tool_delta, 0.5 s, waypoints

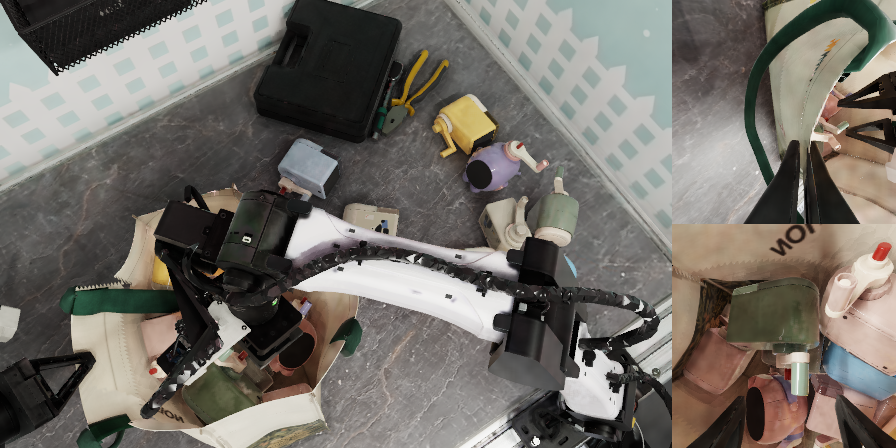R -112 680 98, -22 92 -33, -72 8 69, 65. L -287 633 65, 53 62 58, 67 -73 16, 3. Camera 820, 0 94 35, 100 0 0

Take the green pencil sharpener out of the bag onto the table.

R505494504504503498499 L500500500500500500497
